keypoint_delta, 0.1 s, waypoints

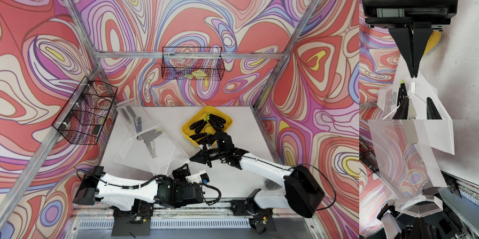R 66 707 326, -95 30 -10, 31 80 -51, 2. L 35 693 275, 27 45 85, 29 80 -52, 21. Camera 892, 0 77 64, 100 0 0

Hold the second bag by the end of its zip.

R501501498501502500498495505 L500503502497502500495493503
